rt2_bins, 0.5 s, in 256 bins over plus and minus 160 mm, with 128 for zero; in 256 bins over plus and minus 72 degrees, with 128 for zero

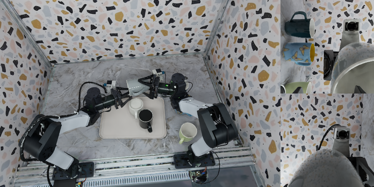R 324 -65 250, 27 96 -1, -2 0 -100, 77. L 307 -6 209, 35 -93 -9, 3 -8 100, 55. Camera -171 -40 943, 54 -2 -84, -8 -100 -2

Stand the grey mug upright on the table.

0 128 128 128 128 128 128 157 131 121 126 128 128 127 110
